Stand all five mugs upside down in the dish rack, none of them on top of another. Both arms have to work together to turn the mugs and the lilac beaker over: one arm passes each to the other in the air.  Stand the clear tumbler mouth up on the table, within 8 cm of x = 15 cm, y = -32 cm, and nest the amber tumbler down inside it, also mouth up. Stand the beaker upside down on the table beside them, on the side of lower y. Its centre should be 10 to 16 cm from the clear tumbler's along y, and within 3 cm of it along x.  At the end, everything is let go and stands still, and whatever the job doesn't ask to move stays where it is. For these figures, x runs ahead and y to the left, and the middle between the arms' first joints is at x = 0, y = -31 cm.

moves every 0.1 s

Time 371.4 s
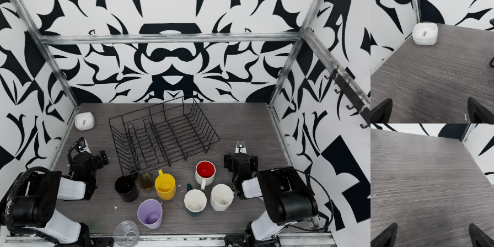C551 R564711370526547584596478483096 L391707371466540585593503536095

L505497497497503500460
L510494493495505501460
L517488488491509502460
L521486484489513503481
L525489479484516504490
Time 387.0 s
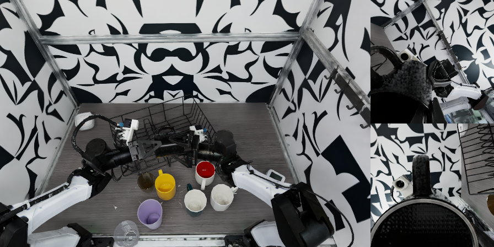C551 R486659348402505521504600493096 L479648345594493533511413452007

R499490511505502502500
R500489509505502501500
R500488508505502501500 L500498499
R501488508505502501500 L500498499
R501488508504502501460 L500498499
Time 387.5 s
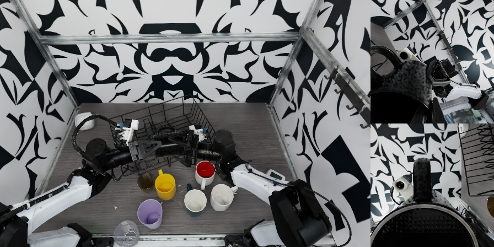C551 R486659349402505521504600495090 L479649345594494533511412453007

R501488508504502501460 L500498499
R500493505503502501460 L500496499
R500494504502502501460 L500497499
R500494504502502501460 L500497499
R501495505 L500497499
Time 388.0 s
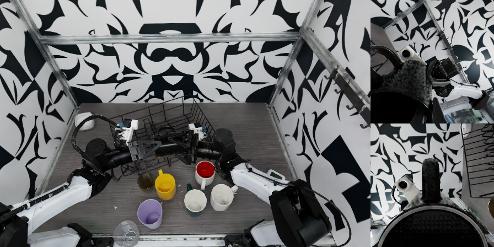C551 R486657349402504521504600497083 L479649345594493533511413452007

R501495504 L500498499
R500496503
R500496503
R501496503
R501497503
R501497503
R501497503
R501497502
R501497502
R501497502
R501497502
R501498502
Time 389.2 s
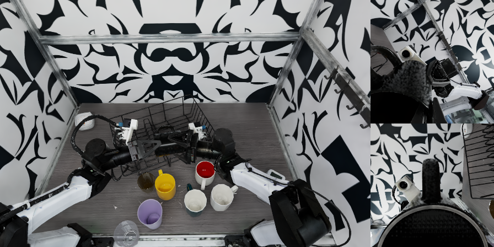C551 R485657350402504521503600498083 L479648345594493534511413451007

R501498502
R501498502
R501498502
R501498501
R501498501
R501498501
R501498501
R501498501
R501498501
R501498501
R501499501 L501500500500500501532
L501500500500500501532
L501502500499500501523
R497499492503495499490 L500508501497500502500
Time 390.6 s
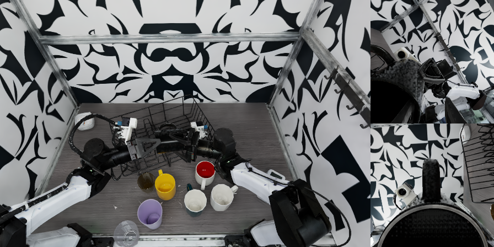C551 R486657352404503526502600495083 L479646345594491533509414449038

R497500492502495499490 L501509501497500502500
R497500492502495499490 L501509501497500502500
R497500492502495499490 L497509500497500502500
R497500492502495499490 L493509500497500502500
R499500492501495500490 L484509498497500502500
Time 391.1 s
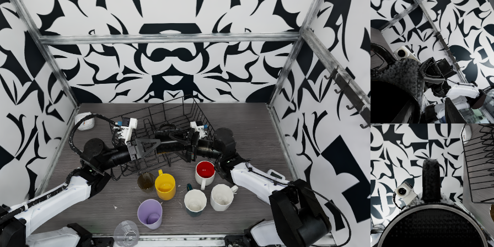C551 R486656352403503525503600497083 L478645344594491532509414449038

R501500492500496500490 L477509496497500502500
R506501492 L468511495496499502500
R510501490 L465515494495499502500
R512504493500498496490 L471519492495501506500
R512509494500498492490 L478523490495503509500
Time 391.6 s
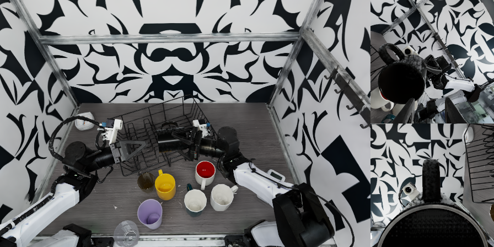C551 R489654352403503526503600500083 L467643341594490532510417445038

R510515500499498486490 L490527487497506515500
R509517505499498482490 L496532486498506519500
R509516510501498479490 L504533485501507522500
R510520511501498477490 L508534485503508524500
R511528512499498474490 L514538483504508525500
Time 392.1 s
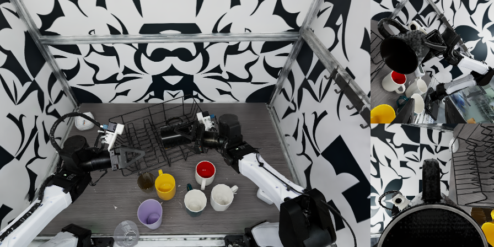C551 R493653357406520528524597508083 L467648335597508522521425437038

R512536515497499471490 L518543482504508527500
R513541516495500470490 L521547482504506528500
R515542515495500469490 L522548485504504529500
R516540513496499470490 L523548486505503529500
R517537512496499470490 L523547488506503530500
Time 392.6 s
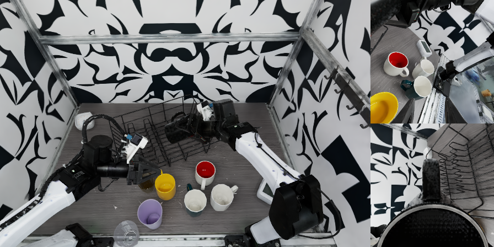C551 R497659367419549532555583512083 L479658323594533509528440425038

R513532505495499478490 L512538496504499523500
R513530504495499478490 L512537498505499523500
R513529505495499478490 L515536496505499524500
R510525505495499482490 L514530497504500520500
R511524507495500481490 L516531495505500521500
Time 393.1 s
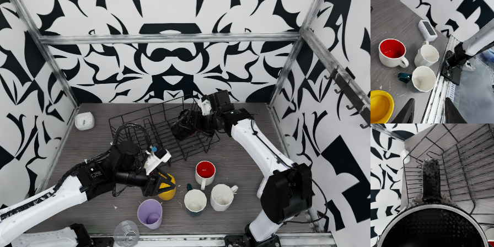C551 R502663374435567536575565513083 L489666317585552505534453418038

R512526506495500479490 L516533496507500523500
R509523504495500482490 L514529498505500520500
R509525505495500480490 L516531495506501522500
R511526505495500478490 L515533496507501524500
R508524503495500482490 L511528499506499521500
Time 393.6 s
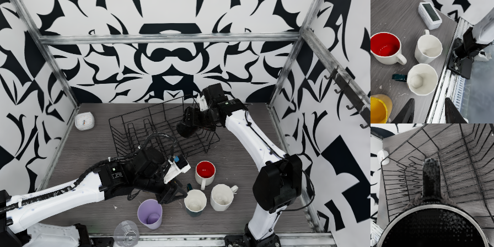C551 R506666381452579540588546514083 L500673311573568503534467412038

R511525504495500481490 L512530496507501522500
R513526504495501479490 L510531496508501524500
R510523502495501482490 L507527500506500521500
R509523502495501482490 L506528498506501522500
R510524500494501482490 L500528500507501523500
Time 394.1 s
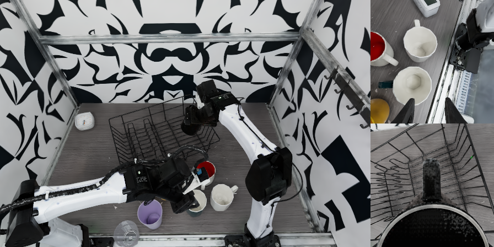C551 R509669386469585542595527515083 L508677307561579504533480408038

R510523501495501483490 L502526501507501522500
R510523500495502484490 L500526498506502522500
R510523497494502485490 L495526500506501521500
R509521497494502487490 L493524503505500519500
R507520496495502488490 L491523503505500518500
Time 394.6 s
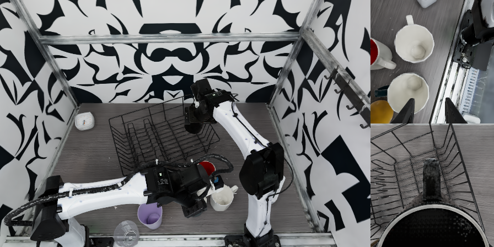C551 R511671390483588544598512514083 L514681304549587507529491405038

R507519494494502490490 L489521504504499516500
R506519494494501490490 L490520504504499516500
R506518495494501491490 L490520503504499516500
R506519496494502490490 L492521503505500517500
R506519494494502491490 L490521503504500515500
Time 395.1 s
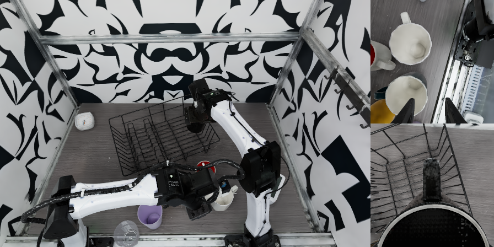C551 R512672391489588546599505514083 L517682303542590508526497404038

R504518492494502493490 L487520505503499514500
R504518490493501494490 L484518507502498512500
R503517490493502495490 L485516507502497510500
R503517490493502495490 L486515507502497510500
R503517490493502496490 L487515507502497509500
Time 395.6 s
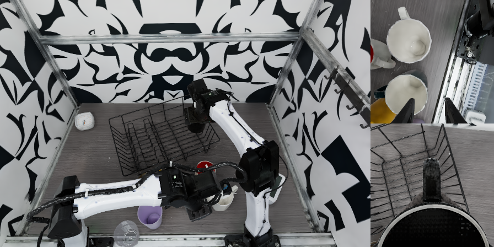C551 R513673391492589545599501514083 L515684303537592509526499403038

R502515491494501497490 L488514506502497508500
R502511494496502498490 L492510504501498506500
R502507496497502499490 L495505502500498503500
R502506497 L497503501
R501505498
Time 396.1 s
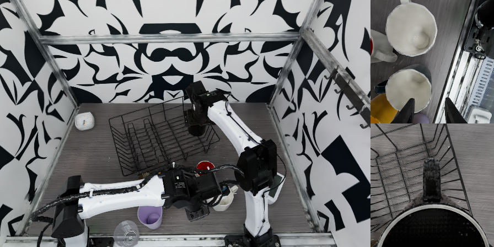C551 R513676390495591541599500513083 L513687304531594511527502404038

R501503499
R501502499
R501502499
R501502499
hold
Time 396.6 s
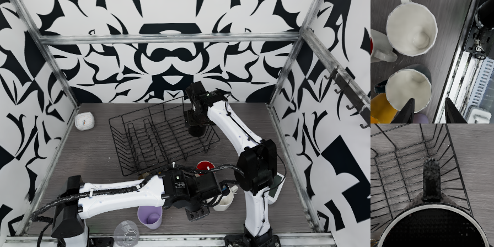C551 R513676389495591541599500513083 L513687304531594511528502404038

hold
hold
hold
R500507500 L500507500
R500515499500500499490 L501513500
R500526499 L501522501
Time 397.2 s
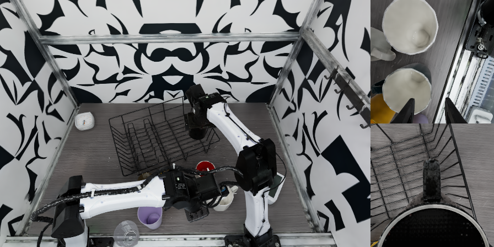C551 R514682388497593537599498513083 L512689304530595511528502404038

R499529501502500499490 L503526502
R498528504504500500490 L505527502
R496521507506500501490 L507523503501500497500
R494512509507500502490 L508517503501500496500
R494507510508500502490 L508513503501500497500
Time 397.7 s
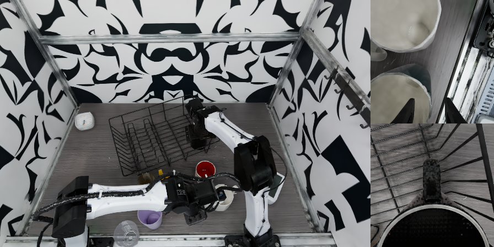C551 R515697386500594534599496513083 L512698304530595511528502404038

R494504510507500502490 L507511503
R495505508506500502490 L506509502
R495503507505500502490 L504509502
R496501507505500501490 L502508501
R496500506504500501490 L502506501
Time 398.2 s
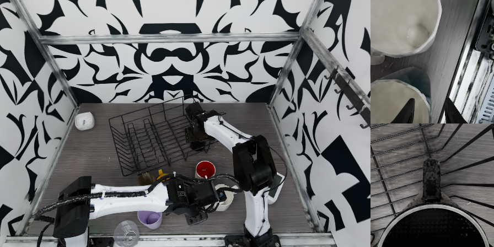C551 R515701386499593536599496513083 L513700304531594511528502404038

R496501506504500501490 L502505501
R496503505503500501490 L502505501
R497504504503500501490 L501505501
R497503504503500501490 L501505501
R497504504 L500503501
